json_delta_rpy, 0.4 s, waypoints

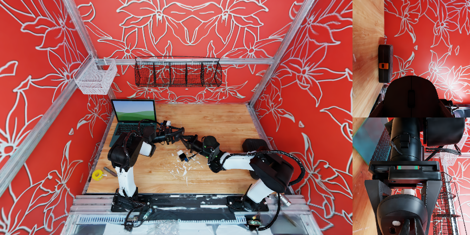R 298 39 181, 58 81 -9, 6 7 100, 4. L 339 46 166, 20 -98 4, 6 6 100, 58. Camera -137 67 870, 65 0 -76, 0 -100 0

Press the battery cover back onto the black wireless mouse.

{"right": {"position": {"x": -10.3, "y": -13.6, "z": 2.7}, "rotation": {"roll": 0.2, "pitch": 0.1, "yaw": 0.4}, "grip": 0.24}, "left": {"position": {"x": -4.3, "y": -2.6, "z": 0.0}, "rotation": {"roll": 0.1, "pitch": 0.0, "yaw": -1.5}, "grip": 0.18}}
